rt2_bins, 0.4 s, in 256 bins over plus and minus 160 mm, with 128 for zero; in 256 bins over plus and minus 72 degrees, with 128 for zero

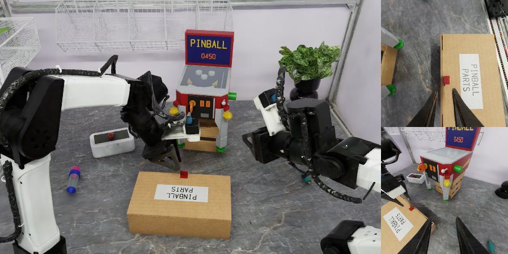R 251 -152 209, 82 43 -38, 46 -89 0, 44. L 270 35 116, -8 -53 -85, -99 14 1, 25. Camera -357 22 678, 81 -3 -58, -4 -100 0

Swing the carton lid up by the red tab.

0 128 128 128 128 128 128 131 128 128 128 128 128 128 187
